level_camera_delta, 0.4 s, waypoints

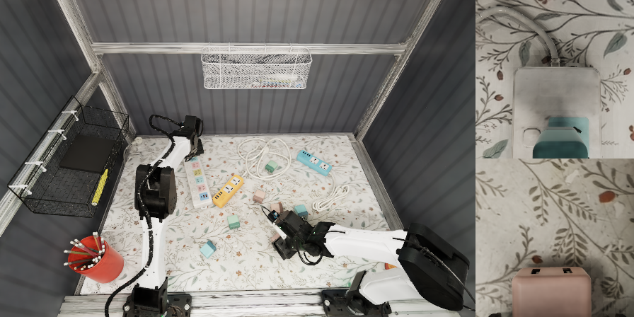R 162 849 312, -24 91 33, 77 -2 64, 66. L -207 784 683, -18 84 51, 95 0 33, 26. Camera 874, 0 77 64, 100 0 0

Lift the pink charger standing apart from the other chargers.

R497505502499498502501 L499498505502502500474
